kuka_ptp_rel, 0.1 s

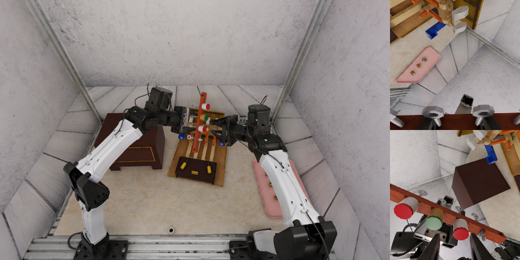R joints 8 74 78 -30 -44 85, 351 -138 366, 55 77 -33, -39 -11 -91, 37. L joints -36 112 125 -47 25 -109, 389 -67 352, 35 -78 -51, 69 -15 71, 48. Camera -129 -73 881, 67 1 -74, 0 -100 -1

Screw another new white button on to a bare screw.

R: PTP_REL {A1 0.59, A2 -0.08, A3 -0.53, A4 0.66, A5 0.49, A6 -3.73}
R: GRIP(38.1)
L: PTP_REL {A1 -0.01, A2 -0.01, A3 -0.05, A4 -0.24, A5 0.02, A6 0.02}
L: GRIP(4.8)
